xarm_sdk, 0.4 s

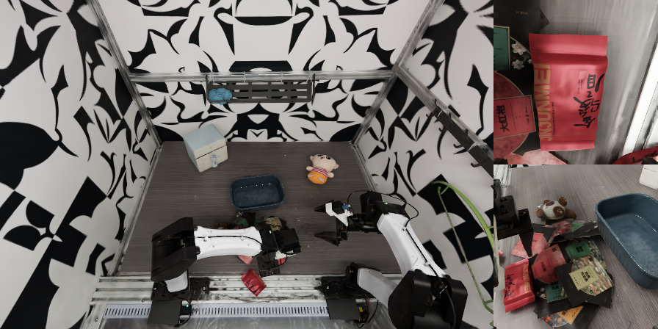R 176 -183 185, 19 90 -40, 98 -21 0, 88. L 90 -4 65, 9 -8 -99, -99 -15 -8, 79. Camera -124 71 883, 63 -1 -78, -1 -100 0
right.set_servo_cartesian([175.9, -183.2, 184.6, -179.5, -66.4, 77.3])
right.set_gripper_position(850)
left.set_servo_cartesian([89.8, -4.0, 65.3, -175.6, -5.5, -81.9])
left.set_gripper_position(766)

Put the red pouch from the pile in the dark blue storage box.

right.set_servo_cartesian([175.9, -183.1, 184.7, -179.5, -66.4, 77.3])
left.set_servo_cartesian([101.1, -27.5, 32.3, -171.0, -10.9, -85.7])
left.set_gripper_position(688)
